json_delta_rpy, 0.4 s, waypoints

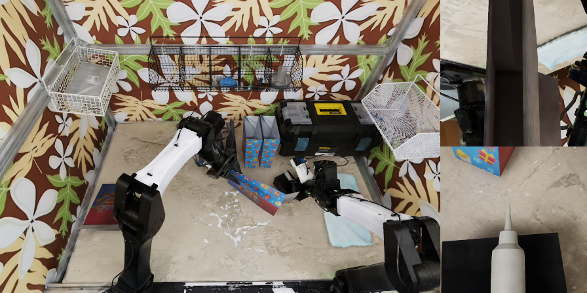R 359 -217 75, 64 28 -71, 39 -92 -1, 17. L 293 2 212, -29 -67 -68, 80 -56 22, 21. Camera -107 68 878, 62 -1 -78, -1 -100 0

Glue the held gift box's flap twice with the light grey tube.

{"right": {"position": {"x": 1.9, "y": 2.1, "z": -10.1}, "rotation": {"roll": 0.0, "pitch": -0.2, "yaw": -0.3}, "grip": 0.14}, "left": {"position": {"x": 11.0, "y": -21.7, "z": -18.0}, "rotation": {"roll": 1.0, "pitch": -1.9, "yaw": -3.4}, "grip": 0.19}}
